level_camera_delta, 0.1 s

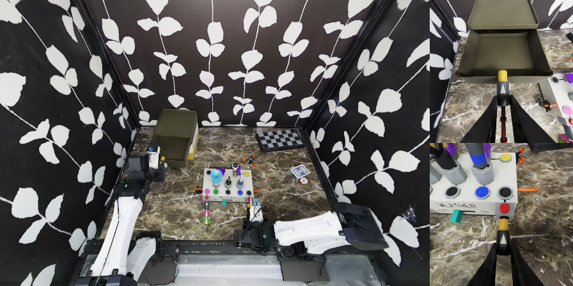R 171 817 252, -4 68 73, 100 3 2, 21. L -235 670 407, 6 67 74, 100 1 -9, 21. Camera 886, 1 77 63, 100 -1 0

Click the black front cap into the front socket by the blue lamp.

R500500501499501501490 L501525484487501500484
